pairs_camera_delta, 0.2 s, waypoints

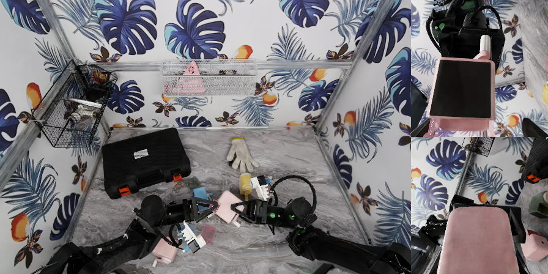R 86 218 671, -98 -18 4, -3 36 93, 54. L 23 219 683, 98 -15 9, -2 42 91, 82. Camera 872, 0 -67 -74

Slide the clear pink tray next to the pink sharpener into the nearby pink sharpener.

R: position x=+0 y=+2 z=+5 rotation rx=-1.0 ry=+0.9 rz=-0.1 grip=-41 | L: position x=-7 y=-8 z=-5 rotation rx=+1.4 ry=+1.7 rz=+3.2 grip=-1
